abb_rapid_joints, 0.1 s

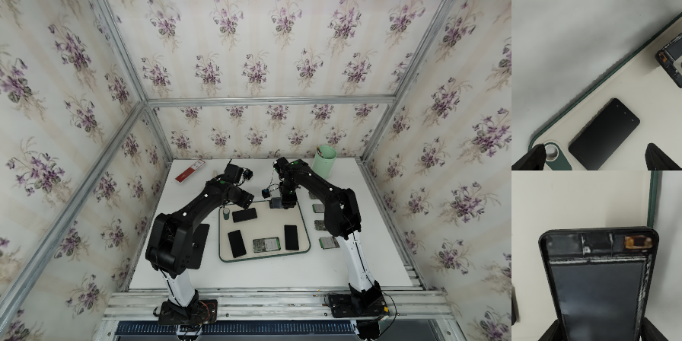R joints 26 135 119 -72 -3 -66, 415 -88 67, 3 6 -100, 100 5 4, 57. L joints -24 103 80 -37 6 10, 403 107 131, 42 -29 -86, -58 -82 0, 78. Camera -123 60 899, 67 -2 -75, -4 -100 -1
T_ROB_R: MoveAbsJ [26.0,134.8,119.5,-72.0,-2.6,-66.3], vmax, fine, tool0;
T_ROB_R: g_MoveTo 56.8;
T_ROB_L: MoveAbsJ [-23.7,103.2,79.9,-36.8,5.8,9.9], vmax, fine, tool0;
T_ROB_L: g_MoveTo 77.9;

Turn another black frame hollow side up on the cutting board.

T_ROB_R: MoveAbsJ [26.5,137.3,120.9,-74.5,0.1,-68.4], vmax, fine, tool0;
T_ROB_R: g_MoveTo 52.0;
T_ROB_L: MoveAbsJ [-23.7,103.7,79.7,-37.4,5.7,10.0], vmax, fine, tool0;
